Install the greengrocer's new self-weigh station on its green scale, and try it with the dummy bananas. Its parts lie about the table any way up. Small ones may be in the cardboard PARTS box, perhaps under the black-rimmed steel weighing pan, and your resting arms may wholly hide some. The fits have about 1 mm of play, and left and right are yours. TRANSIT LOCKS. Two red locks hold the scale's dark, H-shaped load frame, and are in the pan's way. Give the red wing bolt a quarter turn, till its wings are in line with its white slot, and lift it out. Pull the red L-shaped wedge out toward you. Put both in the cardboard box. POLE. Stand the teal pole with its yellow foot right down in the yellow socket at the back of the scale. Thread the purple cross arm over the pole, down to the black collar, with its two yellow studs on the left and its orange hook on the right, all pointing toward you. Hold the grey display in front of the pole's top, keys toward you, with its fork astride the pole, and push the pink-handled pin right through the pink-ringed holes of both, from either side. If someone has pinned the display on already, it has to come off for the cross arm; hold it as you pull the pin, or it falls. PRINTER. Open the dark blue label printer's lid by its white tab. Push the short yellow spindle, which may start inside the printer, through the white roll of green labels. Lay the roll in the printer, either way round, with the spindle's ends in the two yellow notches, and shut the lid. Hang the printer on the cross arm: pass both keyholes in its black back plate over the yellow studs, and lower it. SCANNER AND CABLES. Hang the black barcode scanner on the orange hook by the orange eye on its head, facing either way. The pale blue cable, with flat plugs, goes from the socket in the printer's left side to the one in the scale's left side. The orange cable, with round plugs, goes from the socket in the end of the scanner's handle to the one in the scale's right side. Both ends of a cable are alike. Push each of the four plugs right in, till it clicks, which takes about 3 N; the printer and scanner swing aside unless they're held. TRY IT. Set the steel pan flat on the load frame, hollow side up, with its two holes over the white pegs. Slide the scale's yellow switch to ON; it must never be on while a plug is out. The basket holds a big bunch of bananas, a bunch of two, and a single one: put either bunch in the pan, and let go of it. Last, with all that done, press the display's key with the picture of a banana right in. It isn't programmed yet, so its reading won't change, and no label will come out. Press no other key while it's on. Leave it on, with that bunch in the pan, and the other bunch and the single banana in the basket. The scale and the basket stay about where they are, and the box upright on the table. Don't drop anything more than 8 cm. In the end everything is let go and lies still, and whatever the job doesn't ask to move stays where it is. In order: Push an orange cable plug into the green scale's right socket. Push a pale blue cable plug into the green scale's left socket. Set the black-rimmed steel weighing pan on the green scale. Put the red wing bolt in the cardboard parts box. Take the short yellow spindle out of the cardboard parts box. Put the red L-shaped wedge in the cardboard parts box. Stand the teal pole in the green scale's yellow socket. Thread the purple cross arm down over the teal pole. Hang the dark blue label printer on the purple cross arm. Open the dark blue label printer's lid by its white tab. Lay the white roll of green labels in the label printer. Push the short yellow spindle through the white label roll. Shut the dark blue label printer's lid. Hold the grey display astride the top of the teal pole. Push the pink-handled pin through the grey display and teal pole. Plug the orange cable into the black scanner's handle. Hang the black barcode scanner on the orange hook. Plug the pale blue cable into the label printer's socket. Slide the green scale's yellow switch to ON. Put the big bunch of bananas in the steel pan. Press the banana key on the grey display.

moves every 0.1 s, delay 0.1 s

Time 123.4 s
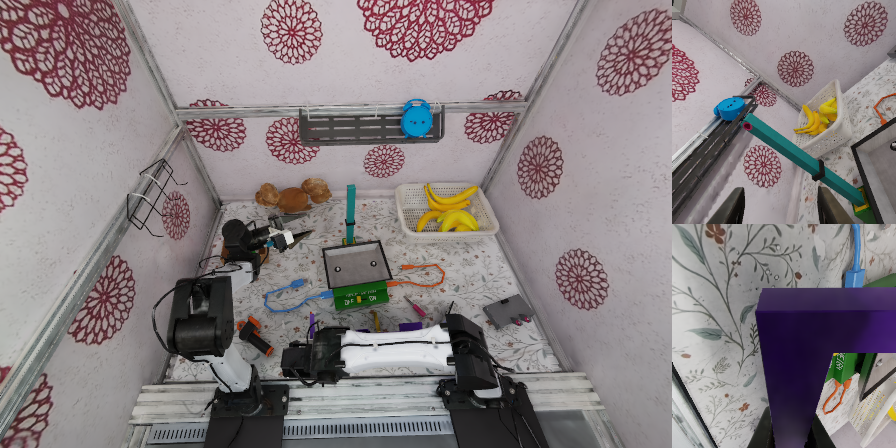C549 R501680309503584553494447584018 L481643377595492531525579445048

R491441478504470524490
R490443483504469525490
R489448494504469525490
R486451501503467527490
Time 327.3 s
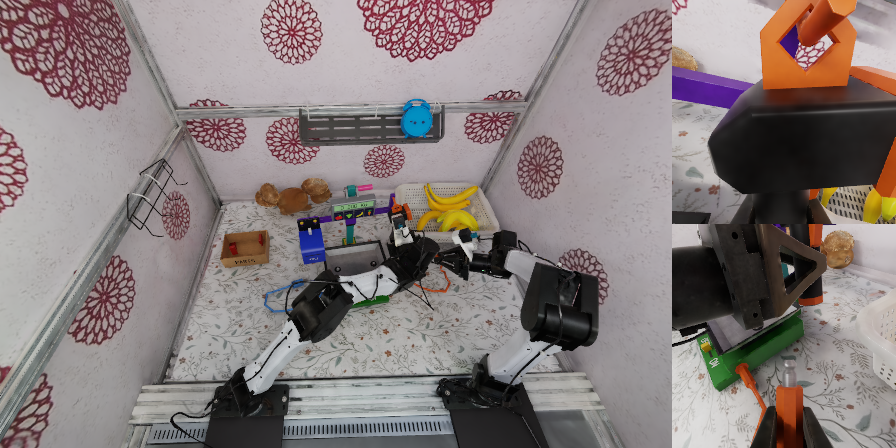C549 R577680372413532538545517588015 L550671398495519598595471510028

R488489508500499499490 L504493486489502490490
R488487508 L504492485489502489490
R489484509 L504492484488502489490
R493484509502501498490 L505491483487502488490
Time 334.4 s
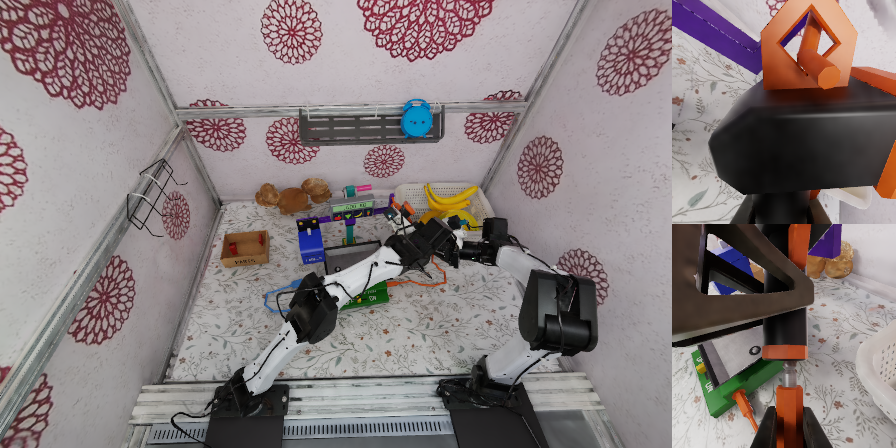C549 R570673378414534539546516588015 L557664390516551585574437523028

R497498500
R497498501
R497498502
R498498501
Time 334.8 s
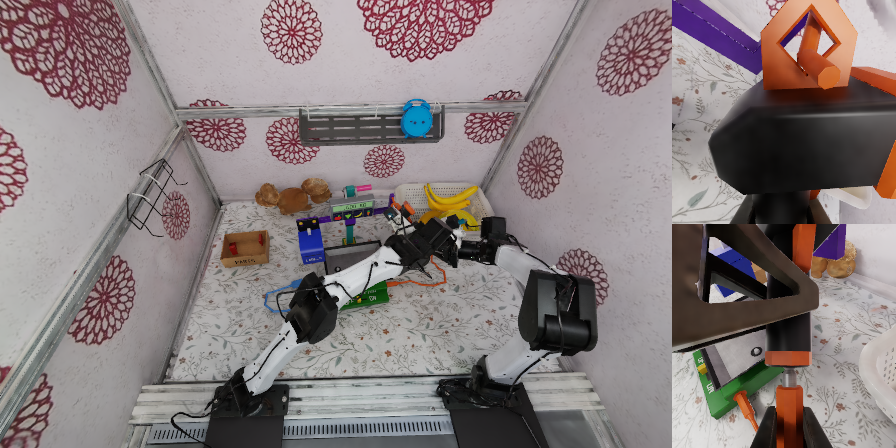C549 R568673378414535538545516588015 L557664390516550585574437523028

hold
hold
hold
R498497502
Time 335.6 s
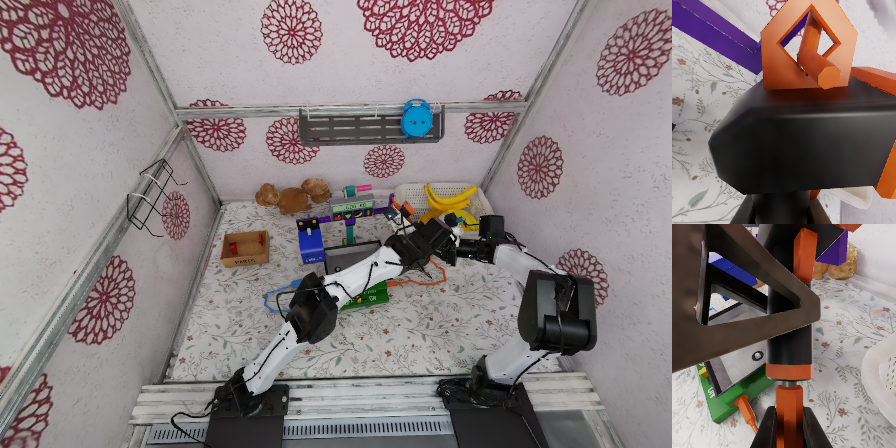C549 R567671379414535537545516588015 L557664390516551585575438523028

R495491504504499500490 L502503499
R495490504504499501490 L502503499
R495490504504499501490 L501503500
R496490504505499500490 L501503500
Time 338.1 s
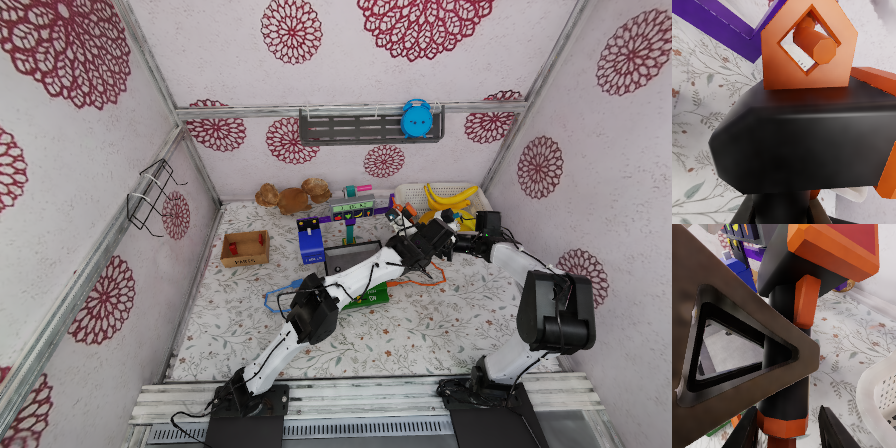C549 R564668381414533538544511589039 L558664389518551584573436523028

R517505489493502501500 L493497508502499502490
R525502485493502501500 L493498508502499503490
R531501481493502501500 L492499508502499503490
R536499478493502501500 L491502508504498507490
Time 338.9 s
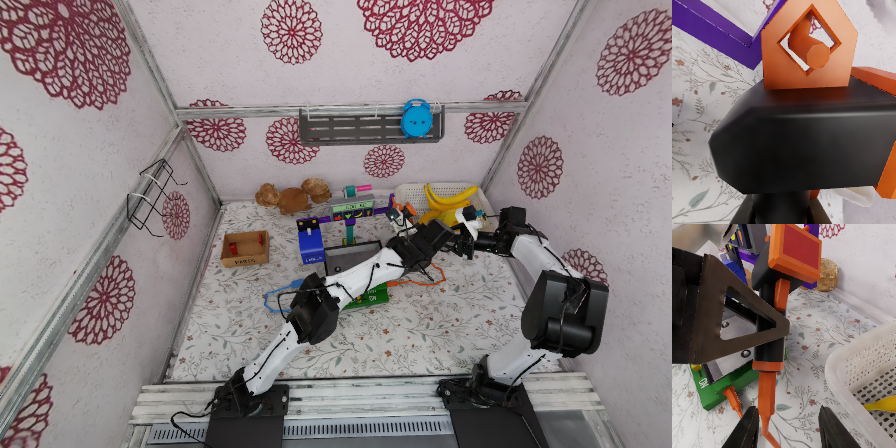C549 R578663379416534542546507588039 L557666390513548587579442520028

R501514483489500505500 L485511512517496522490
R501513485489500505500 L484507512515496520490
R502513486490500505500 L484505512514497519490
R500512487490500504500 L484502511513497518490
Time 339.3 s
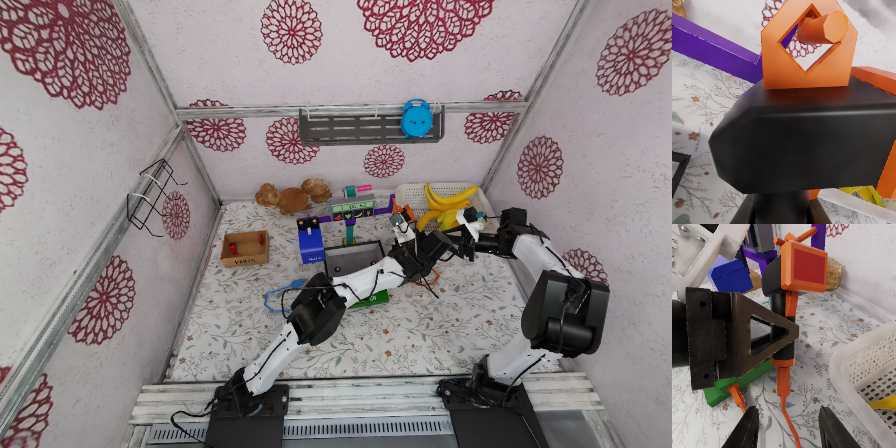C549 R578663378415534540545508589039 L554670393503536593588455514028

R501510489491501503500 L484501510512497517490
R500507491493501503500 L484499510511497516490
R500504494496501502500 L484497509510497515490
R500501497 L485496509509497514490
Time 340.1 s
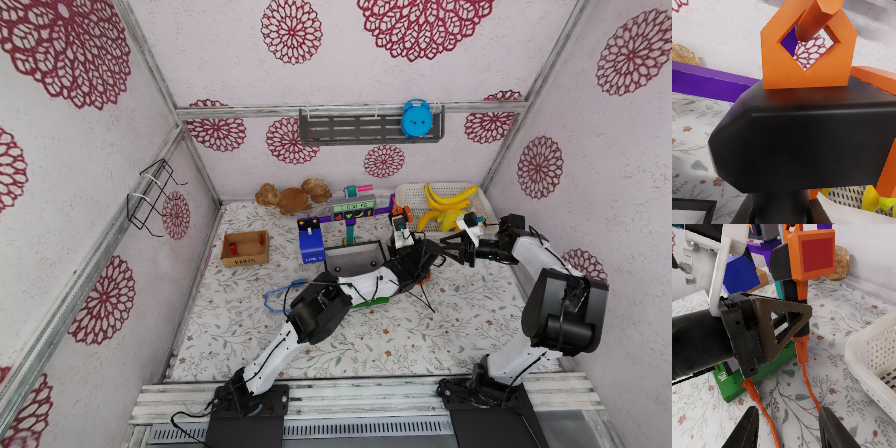C549 R578667375414534538545517588039 L549671396494518598597477510028

R500498501 L487496509509498512490
R500498501 L487496509509497512490
R500498501 L487498510509497512490
R500498500 L486500510508497512490
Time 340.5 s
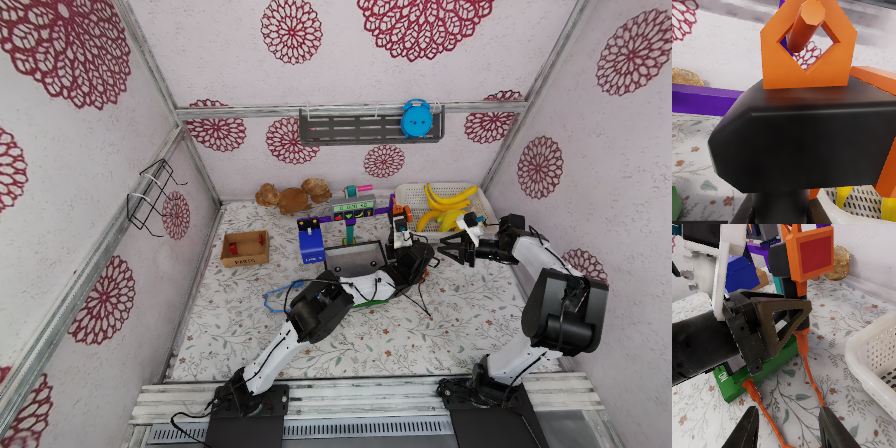C549 R578667375414534538545517588039 L547670397493509599599486508028

R500498500 L486501510508497512490
L486501510508497512490
L486502510508497512490
L488502508506497509490
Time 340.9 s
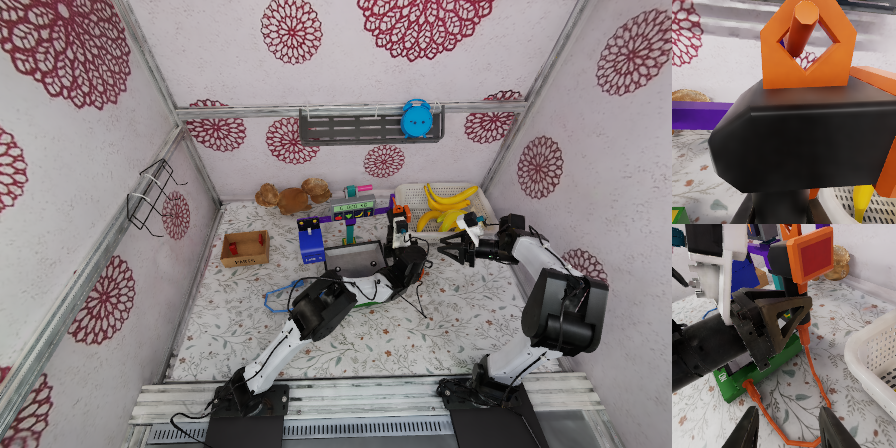C549 R578667375414534538545517588039 L545670399491500600599495509028

L490502506503498506490
L491502505501498504490
L492502504501499503490
L493503504500499503490
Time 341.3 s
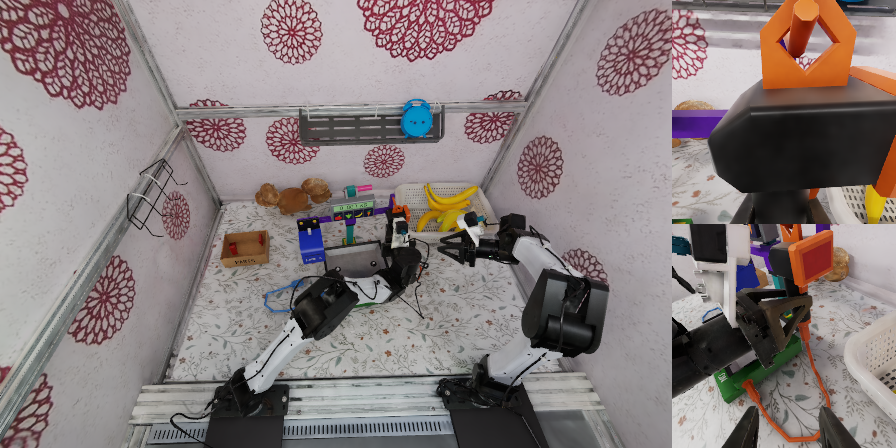C549 R578666375414534538545517588039 L544670400490498600600498510028

L493503504
L494503504
L496502503
L498501502
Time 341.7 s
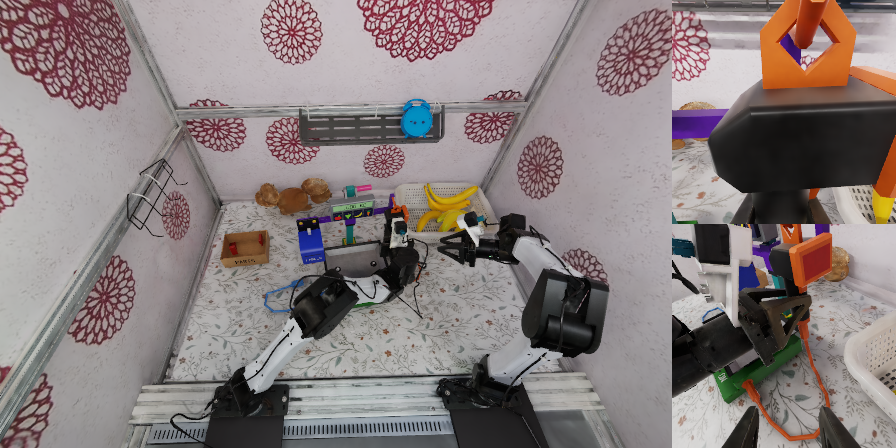C549 R578666375414534538545517588039 L543671400489497599599500511028

hold
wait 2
L501499500500500499527
L500499500501500499527
L500499500500500499523
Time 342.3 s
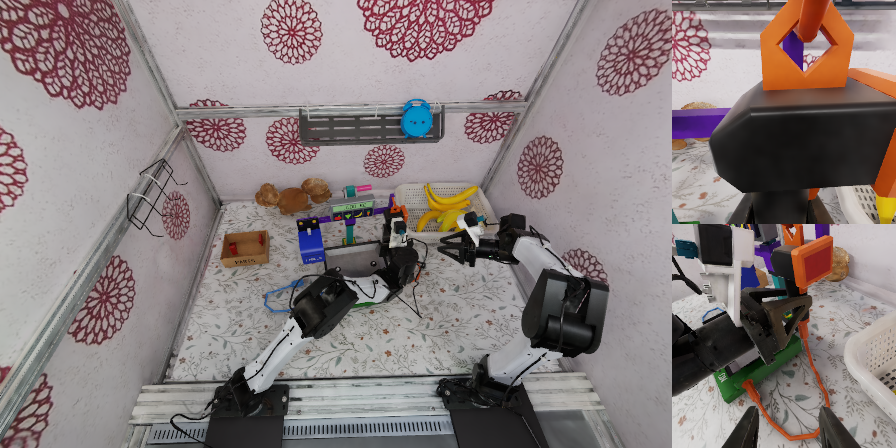C549 R578666375414534538545517588039 L542671400489497599599501511041

hold
hold
hold
L501502485
L501503471499501501500
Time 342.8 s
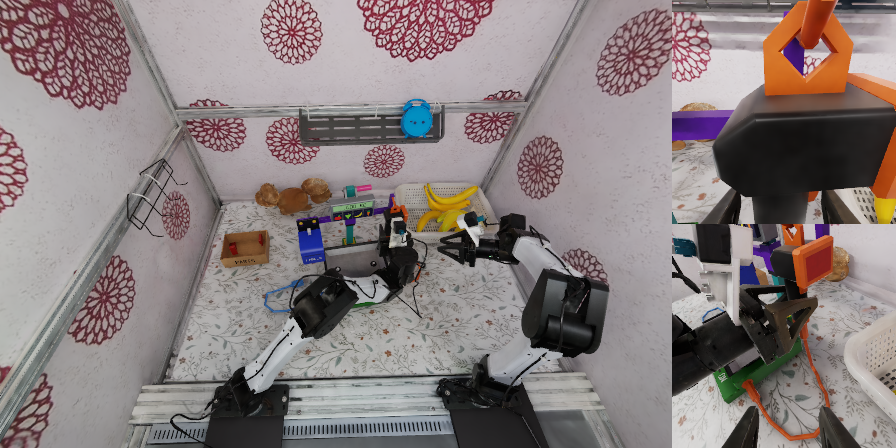C549 R578666375414534538545517588039 L542671400489497599599500511053

L492503459498503502500
L486491454499505499500
L487476463502504495500
L481469471503506492500
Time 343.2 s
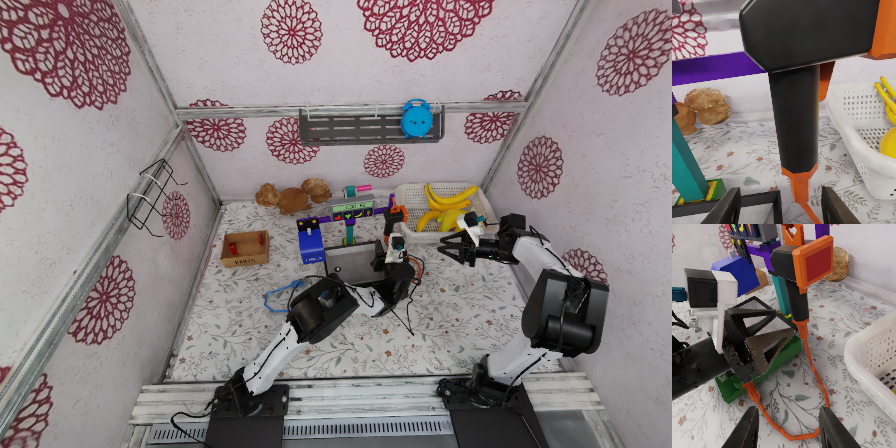C549 R578666375414534538545517588039 L539679388495503600599511505053

L475475474502508493500
L468485472500509496500
L469486473500511496500
L469485475500512495500
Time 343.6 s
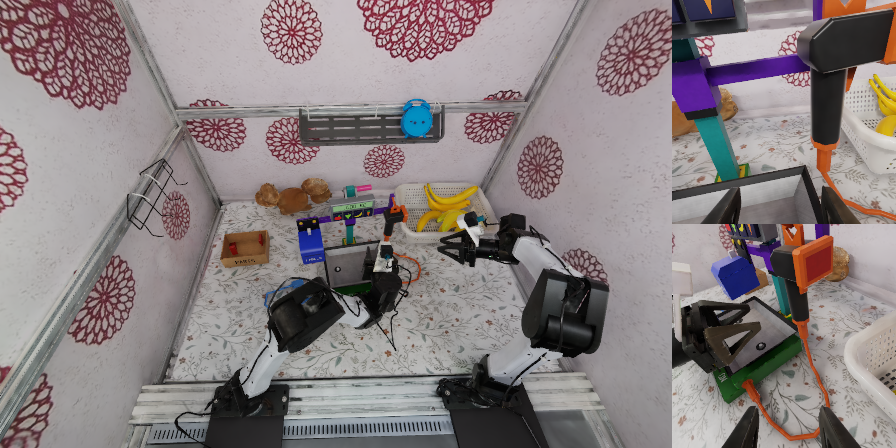C549 R578666375414534538545517588039 L529678379503506600599511497053

L468486475499512495500
L479485484500509495500
L480486483500509495500
L477489481500511496500
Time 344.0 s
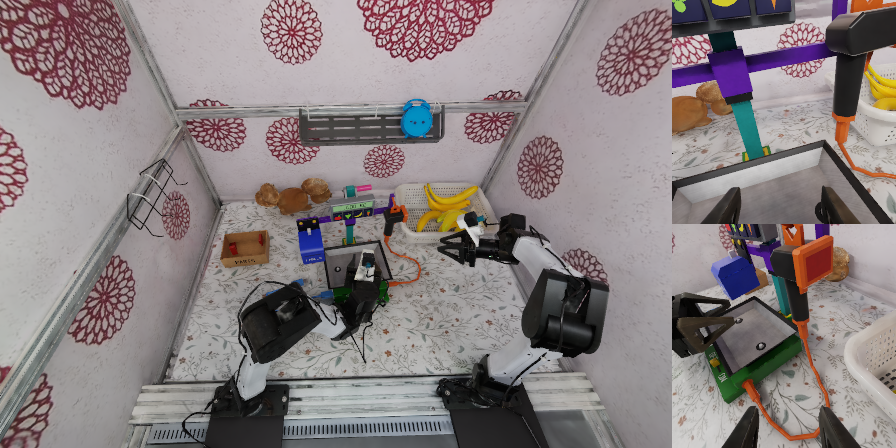C549 R578666375414534538545517588039 L520677373512509599599511487053

L468494476499512498500
L477489483500509496500
L480487483500509496500
L479490480500511497500
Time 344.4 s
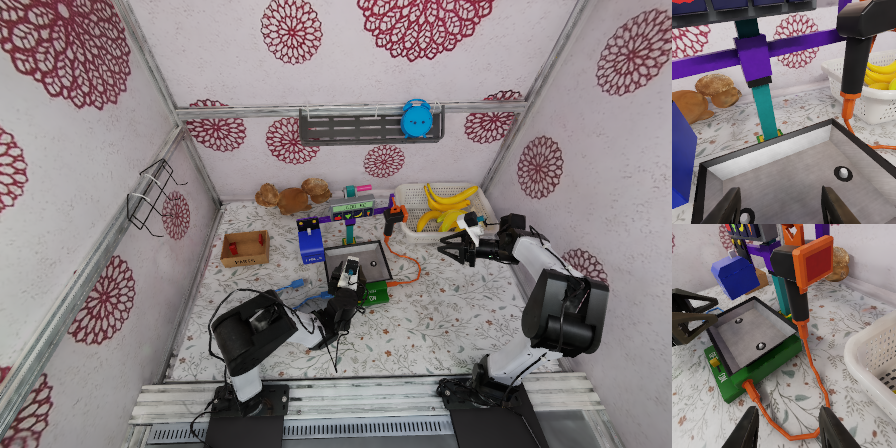C549 R578666375414534538545517588039 L510678366522513597597512477053

L469494475499512499500
L477494482499509499500
L480495482499510499500
L479499479498512501500
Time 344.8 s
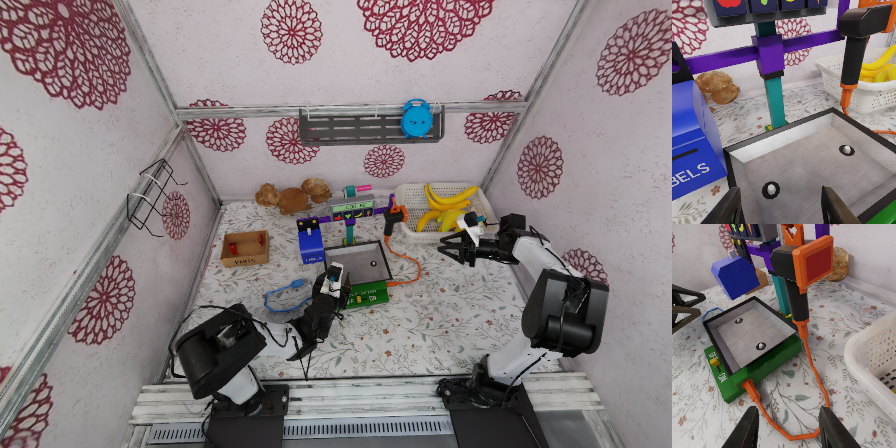C549 R578666375414534538545517588039 L501676360531514594594509468053

L469505474497513503500
L467503473497514504500
L470505473496515505500
L479509477496514506500
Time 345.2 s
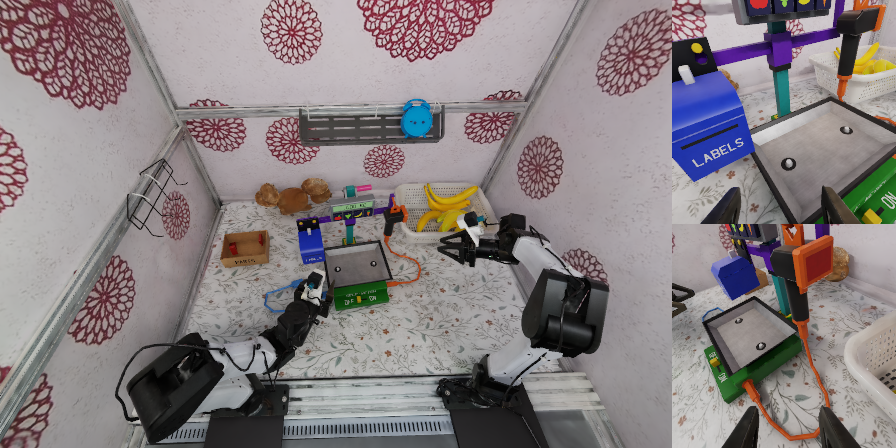C549 R578666375414534538545517588039 L488675353539515591591508459053

L484517481494515507500
L485525484492516509500
L485528491492517509500
L489526496493519508500
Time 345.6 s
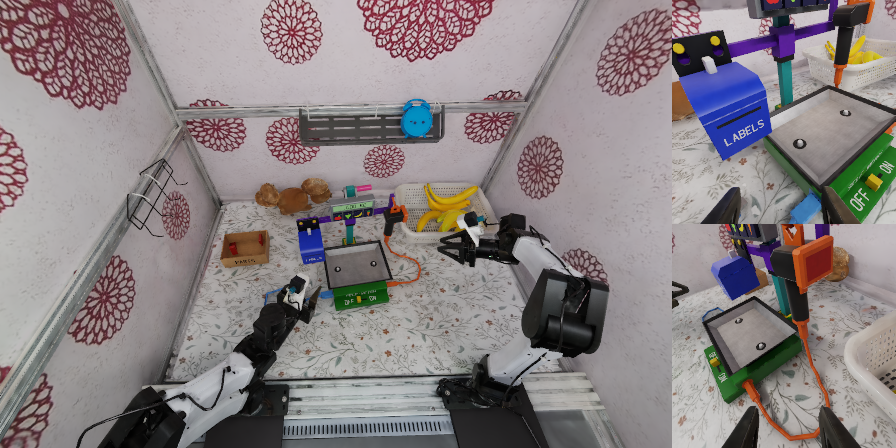C549 R578666375414534538545517588039 L479677350546520586587510451053

L495526501493522507500
L497526504493524507500
L497518508497527505500
L497506514502530503500
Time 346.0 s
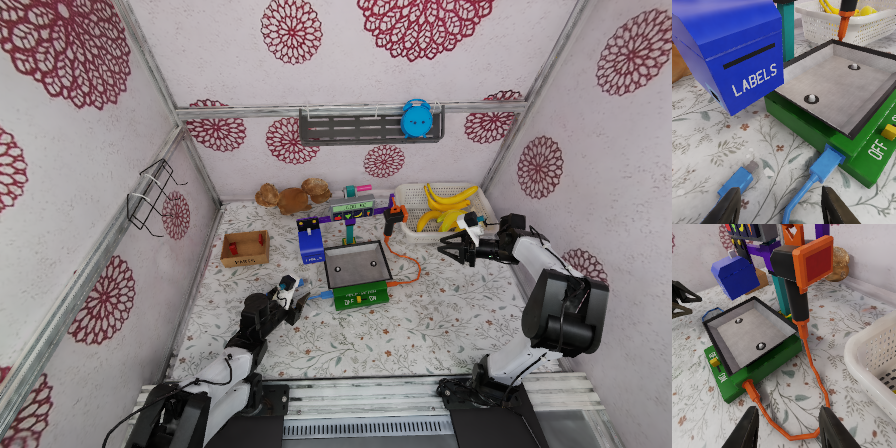C549 R578666375414534538545517588039 L472693352555539574579504439053

L495499519505531502500
L494501520506532503500
L493506515504531503500
L493511509501529503500
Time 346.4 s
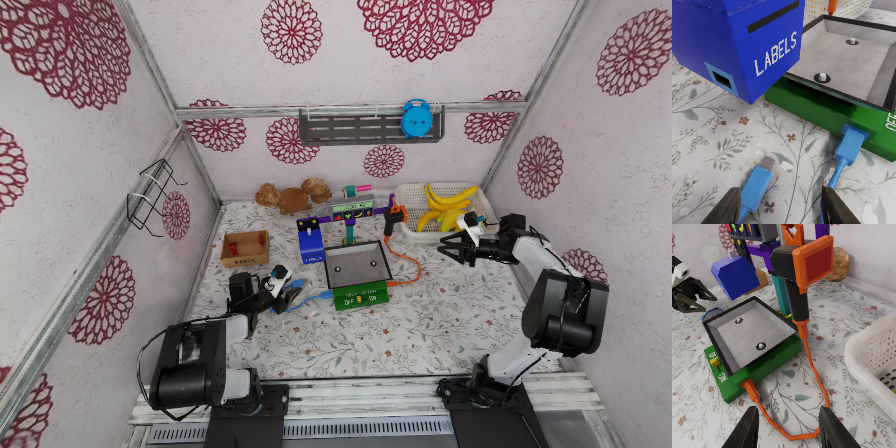C549 R578666375414534538545517588039 L466696362569541559564505423053

L499509499500523502500
L500510495499519501500
L501510494498517501500
L498510498497514500500
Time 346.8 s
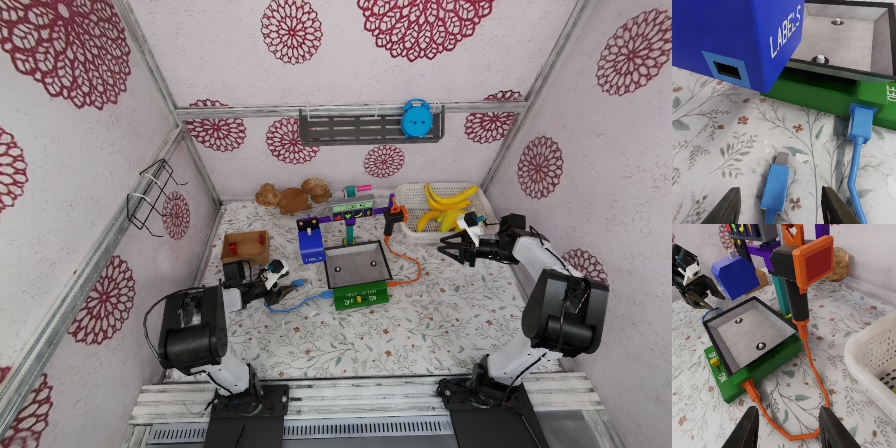C549 R578666375414534538545517588039 L463700364577545546549506413053

L499505498498511500500
L500504495498510499500
L501503495497509498500
L499503498497508498500
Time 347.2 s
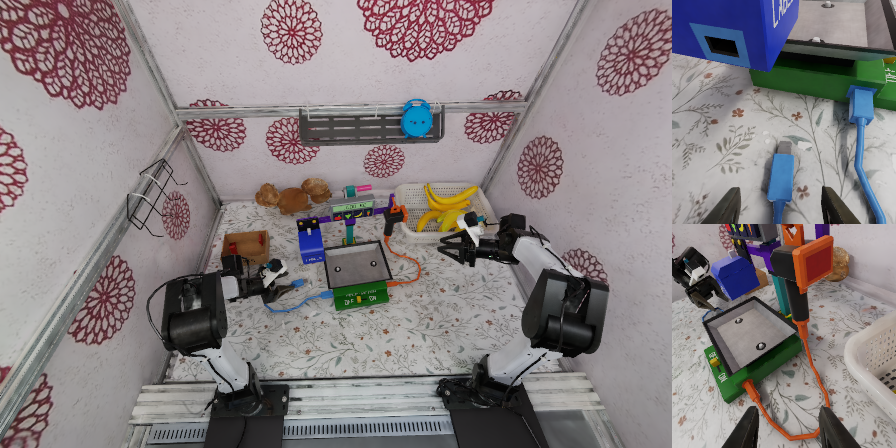C549 R578666375414534538545517588039 L461703365579547539541506409053

L499503499497507498500
L499502498497507498500
L500502498497507498500
L501500497498506497500
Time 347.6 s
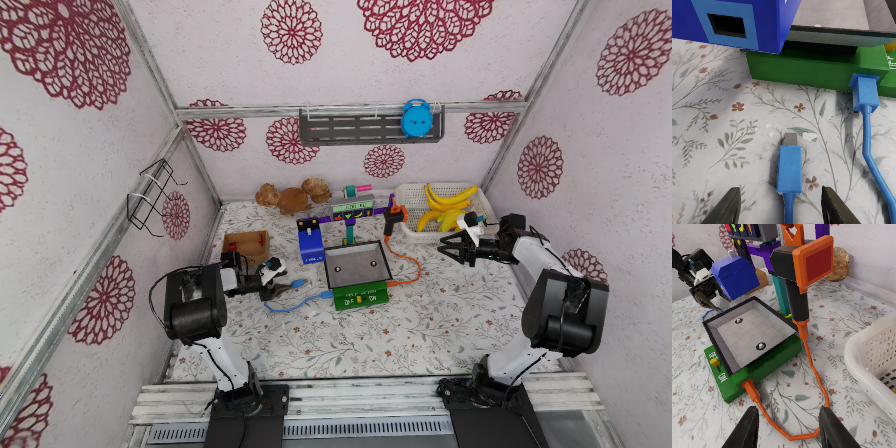C549 R578666375414534538545517588039 L459705367580549534536505407053

L503498495498504497500
L504497494498503497500
L504496495498502496500
L504496497499502496500
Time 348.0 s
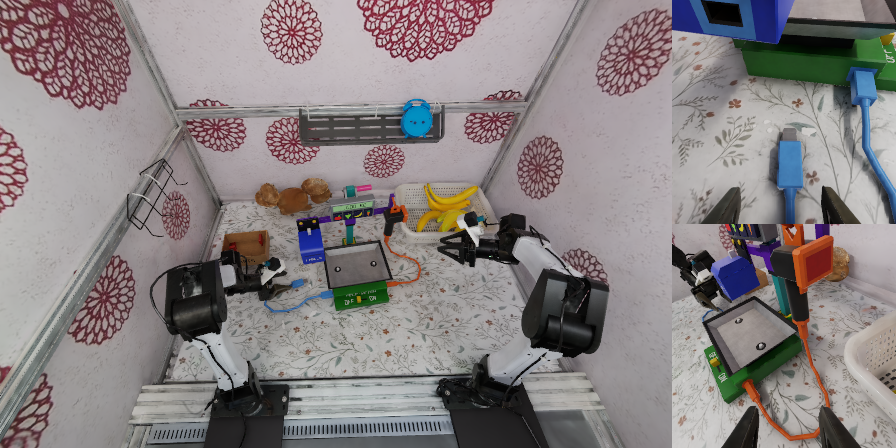C549 R578666375414534538545517588039 L459705366581550532534505406053

L504496497499502496500
L503496498499501497500
L502498499
L501499499
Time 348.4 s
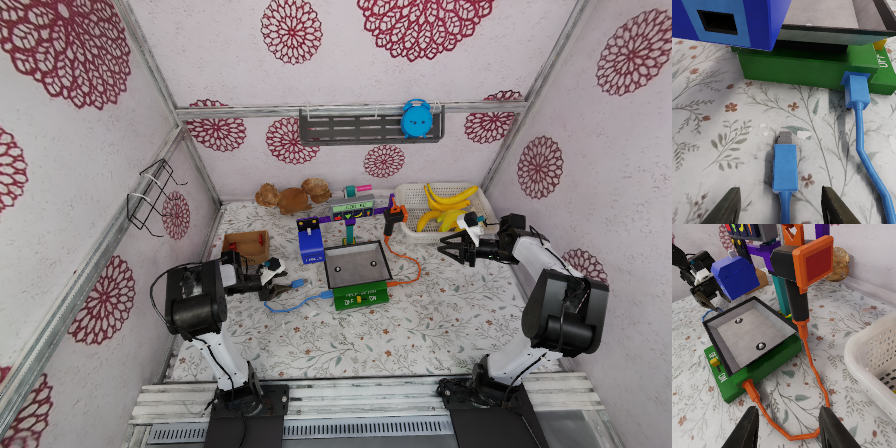C549 R578666375414534538545517588039 L460704365582548531533503406053

hold
hold
hold
hold
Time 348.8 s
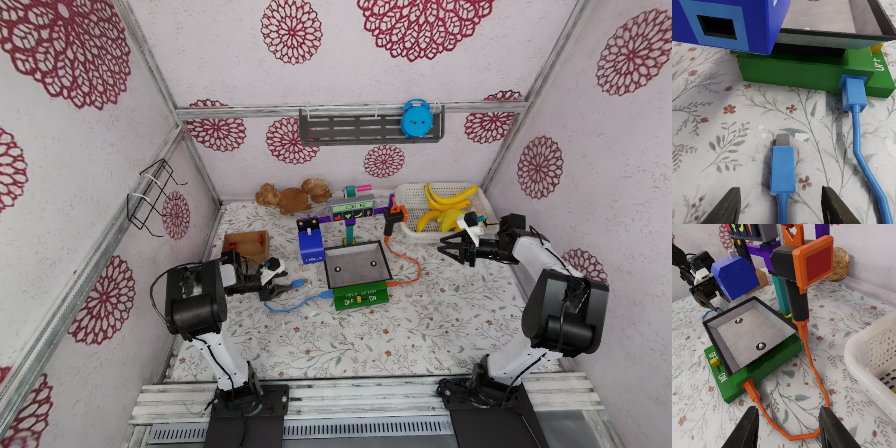C549 R578666375414534538545517588039 L460704365583547530533503406053

L505506502500500500491
L510511504500500500491
L513514505500501500495
L514515503
L513514501
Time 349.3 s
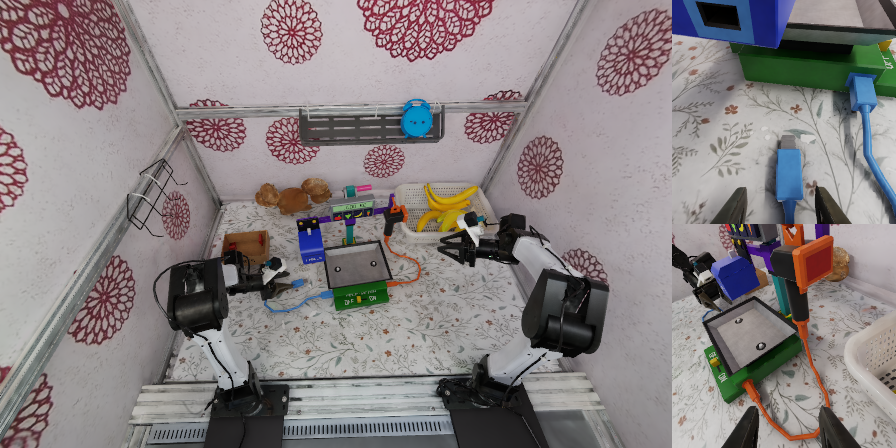C549 R578666375414534538545517588039 L461706367583547530533503406045

L509511500
L508509500
L508509500
L509511499
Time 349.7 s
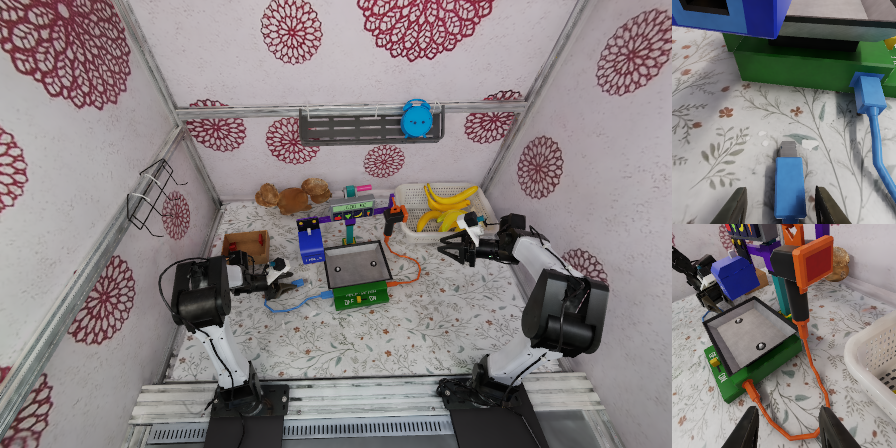C549 R578666375414534538545517588039 L464709368583546530533503405045

L509513498
L509513498
L507510498
L505508498
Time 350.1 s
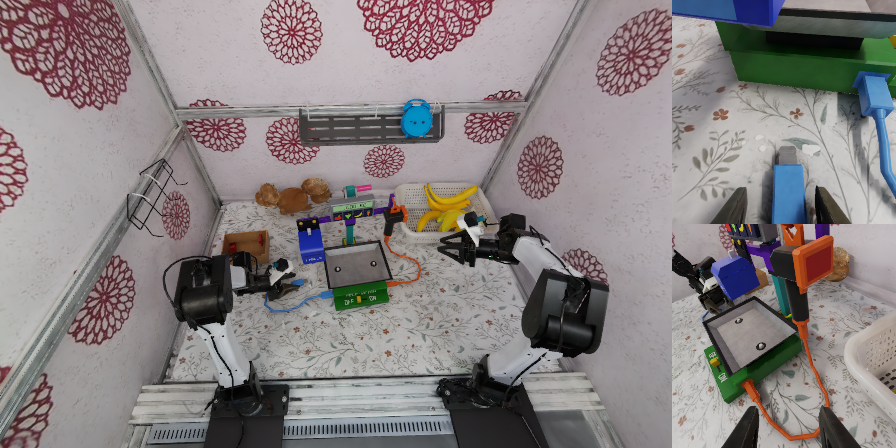C549 R578666375414534538545517588039 L466711368584546530532503405045

L503506498
L502507497
L502507496
L502507496
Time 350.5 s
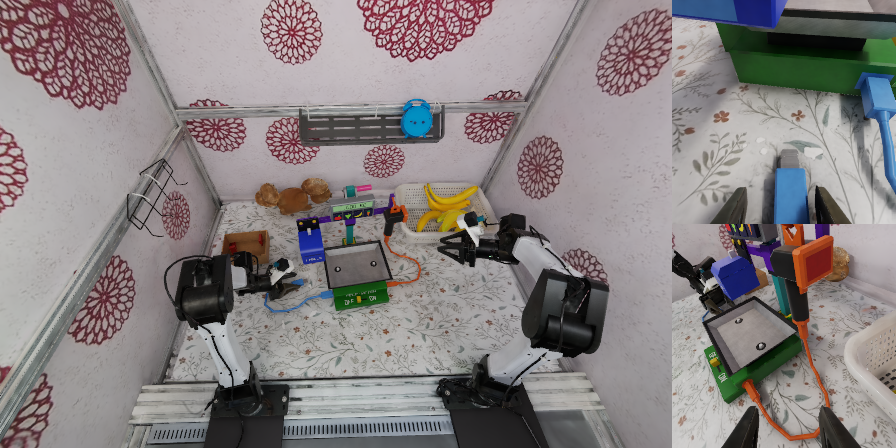C549 R578666375414534538545517588039 L466711369584545530532503405045

L502506496
L501505498
L500503500
L499502501
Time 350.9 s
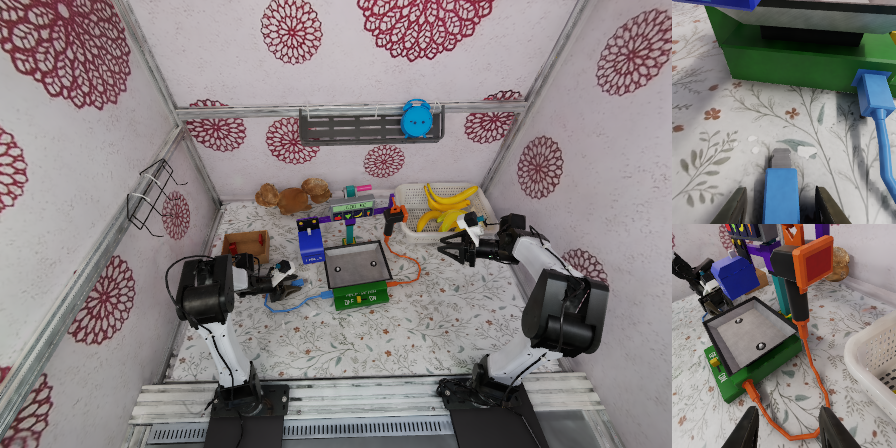C549 R578666375414534538545517588039 L467712368583547530533502405045

hold
hold
hold
hold
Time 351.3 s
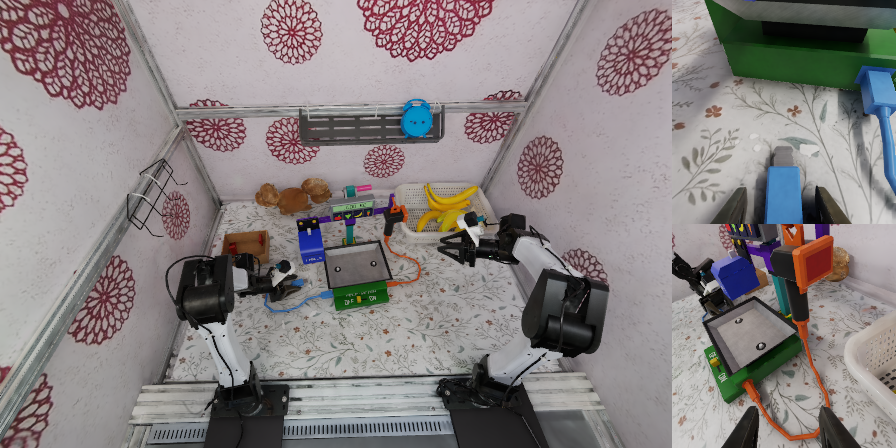C549 R578666375414534538545517588039 L467712368583547530533502406045

R500500500500500500461 L500499500500500500460
R500500500500500500461 L500499500500500500460
R500500500500500500484 L500500500500500500477
L500500500500500500481
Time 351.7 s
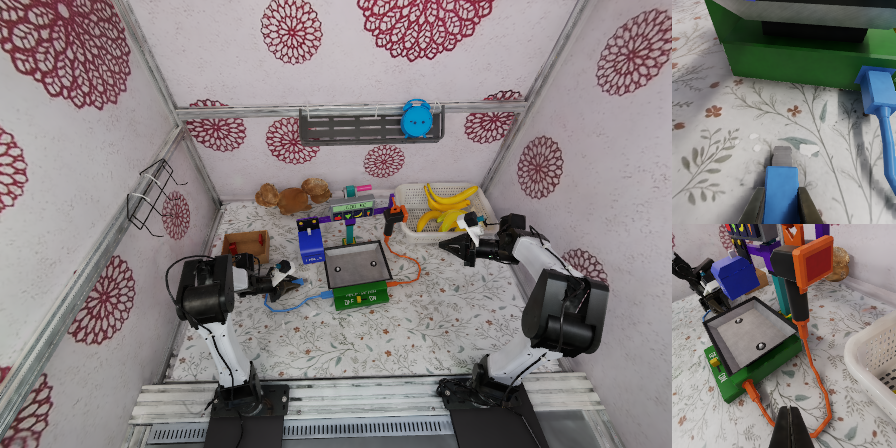C549 R578666375414534538545517588000 L467712368583547530533502406020

L500499500500500500481
L500500500500500500481
R485501497501497498500 L499490500
R471503494503495497500 L498480501500501500490
R461503492505494495500 L497472502
R457504497507494494500 L494464507503503500490
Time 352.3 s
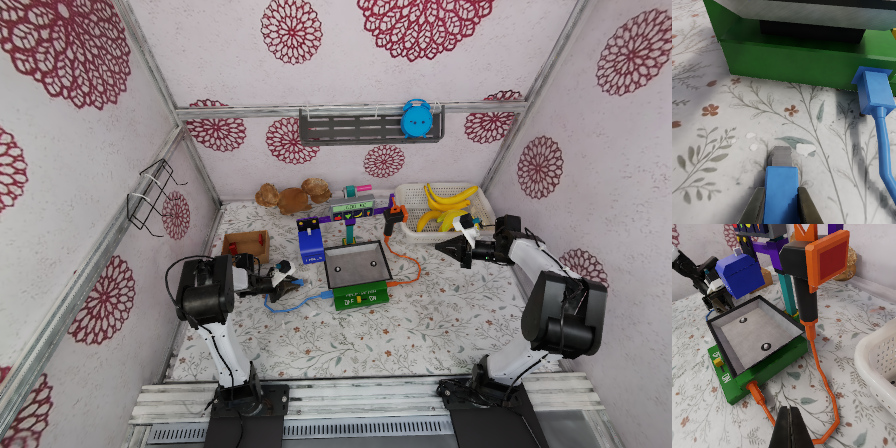C549 R573667373413534535542516589000 L467712367583548529533500406020

R460504505508496494500 L491459510505504500490
R467506510508498495500 L491463509505505499490
R468508515508499495500 L488465506504505499490
R466507519509499496500 L488465504504506498490
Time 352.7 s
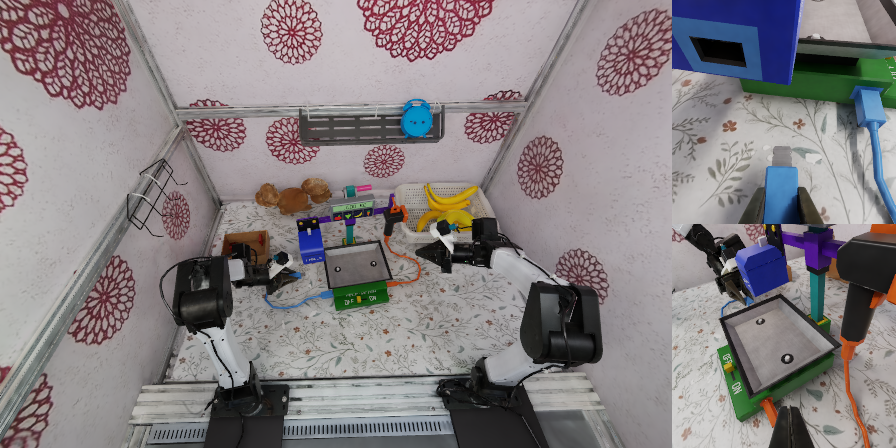C549 R557670370411536528534510594000 L464704370583549526529502404020

R468506521509500497500 L489466504504507497490
R465508520508500499500 L489466504504507496490
R464511520507501500500 L490468502502508495490
R464510518507501500500 L491472500500507495490
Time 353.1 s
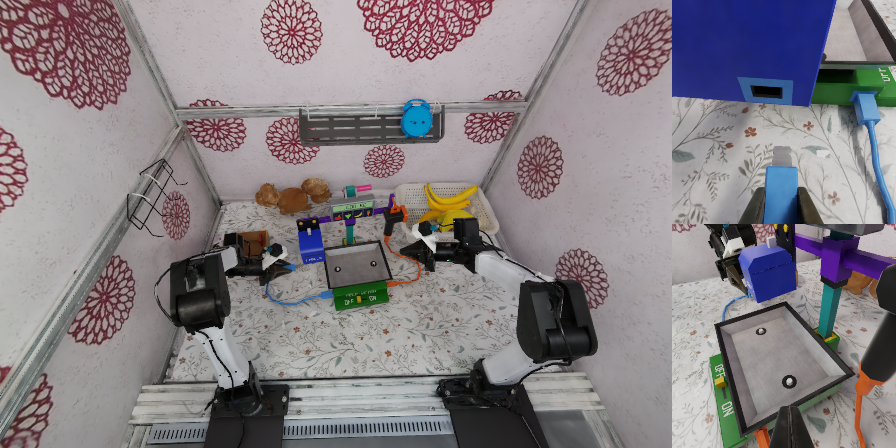C549 R545672373410535526529503596000 L460695374584549523523508403020

R462507516507501502500 L495474500500507494490
R461504515508502503500 L498474499500506494490
R462503513508502504500 L500475499500505494490
R460502513508502505500 L507478500500503494490
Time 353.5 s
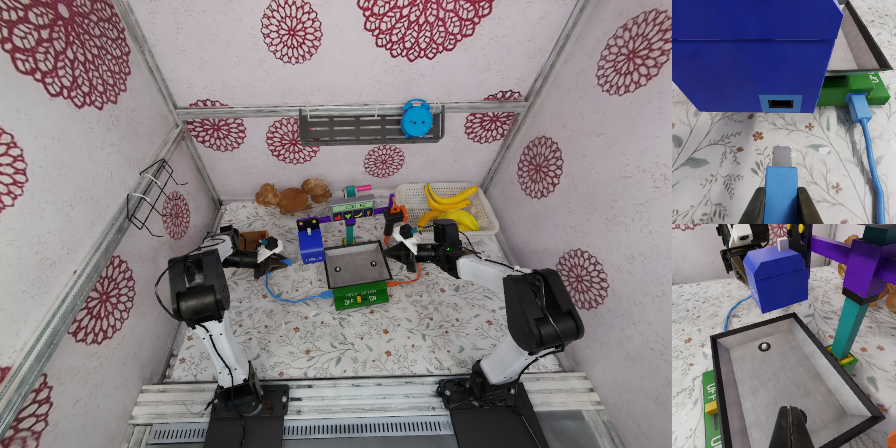C549 R534675373409532524526500597000 L459691375585549519517508402020

R459500515508502507500 L513480501500502494490
R464499514507502507500 L515483502500502494490
R463500516507501508500 L512483502500501494490
R462499519508501509500 L508484503501500495490
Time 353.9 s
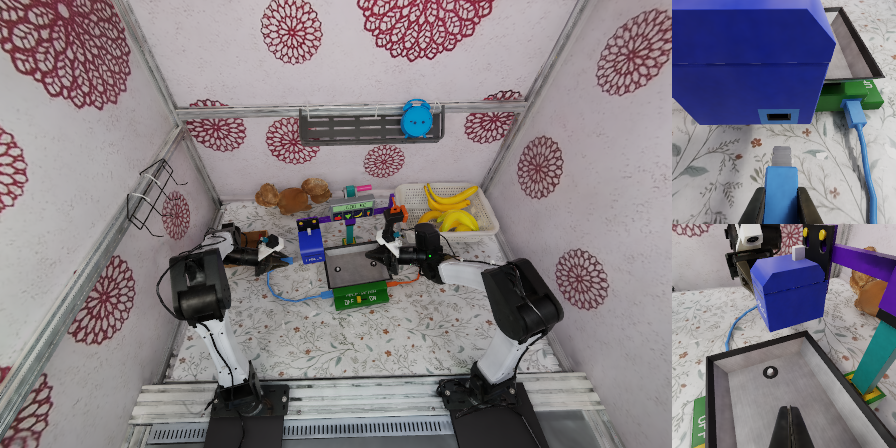C549 R520678373406526522522499598000 L461689375586549515514507401020

R468497520508502508500 L503484503501499495490
R465496520509502509500 L502484503502499495490
R463494521510501510500 L503484503502500495490
R469494519509501509500 L503484503502500495490
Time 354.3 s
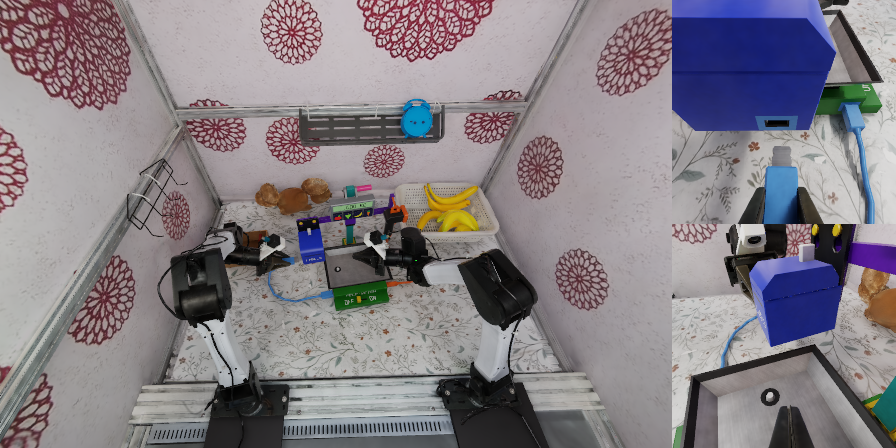C549 R510681376404520520519497598000 L461689375586548515514506401020

R470497516507501508500 L502486503502500496490
R472495514506502508500 L502490501501500497490
R475494515506502507500 L501494499
R476495512505503506500 L500496499
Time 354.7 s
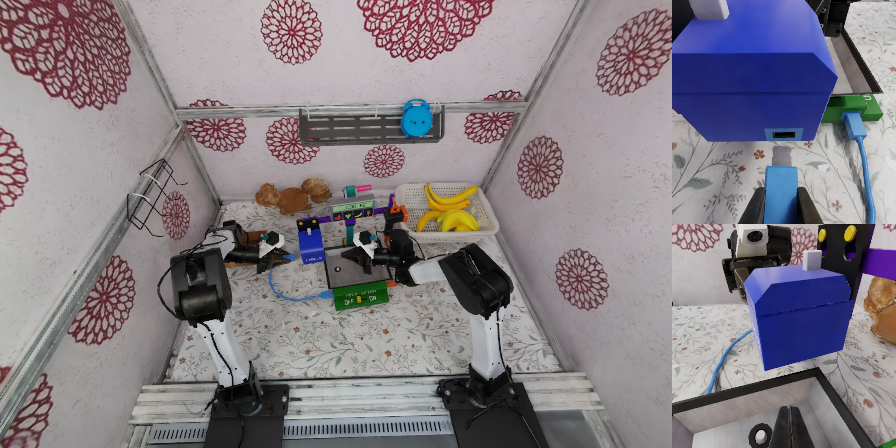C549 R502683378403515518517496598000 L462686376588545516515507401020

R479496512505503505500 L500497500
R480495513505504504500 L499498500
R484496512504504503500
R487497511503504503500
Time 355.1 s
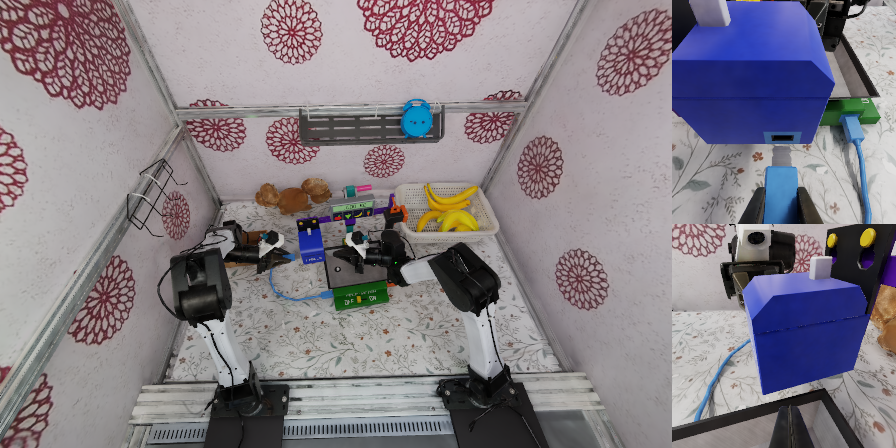C549 R496683379402512517516494599000 L462686376588544516515506401020

R488498511503504503500
R487499511502504502500
R487499510502503502500
R487499509502503502500
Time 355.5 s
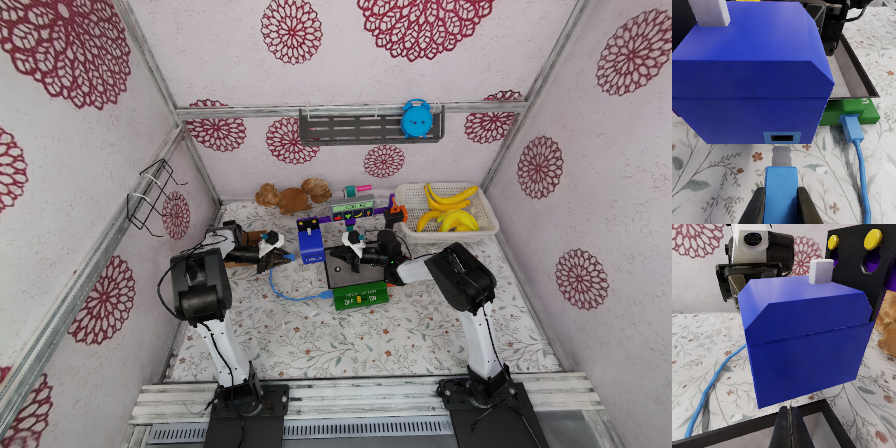C549 R493682380402511517516494598000 L462686376588544516515506401020

R489501509502503502500
R491503509501504501500
R494502508501504501500
R495500508501504501500
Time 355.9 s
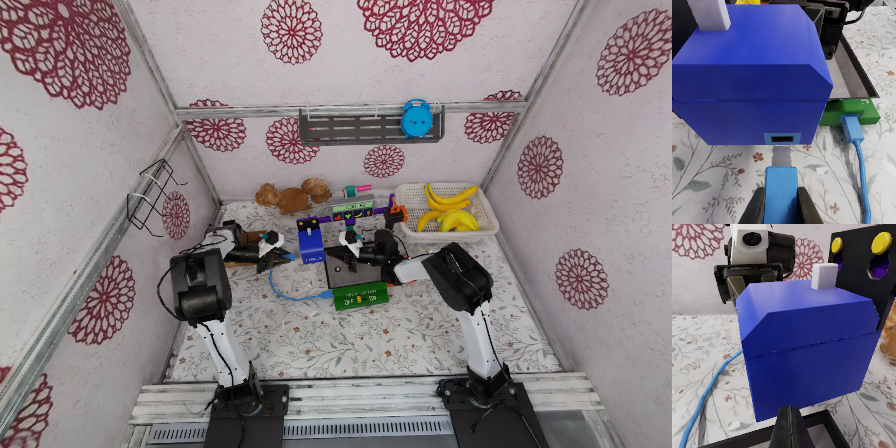C549 R492682380402511517516493598000 L462685376588544516515507401020

R495500508501504501500
R495500508501503501500
R496500506501503501500
R498501504
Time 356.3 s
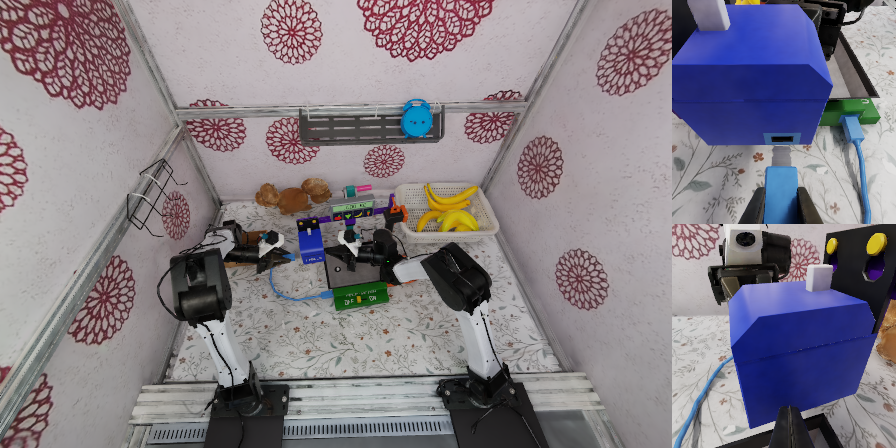C549 R491683381402510519518493598000 L462685376588544516514507401020

R499500502
hold
R500498500
R500498500
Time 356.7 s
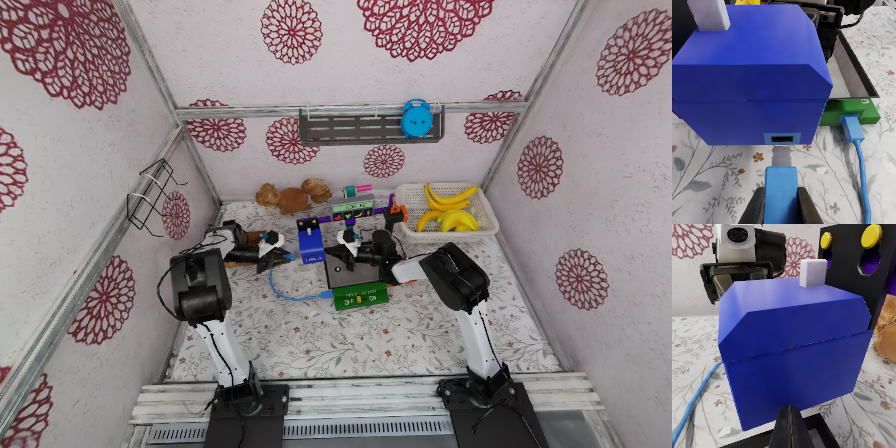C549 R491683382403510521520493598000 L462685376588544516514507401020

hold
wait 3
L502501500
L503502500499499501490
L503502500
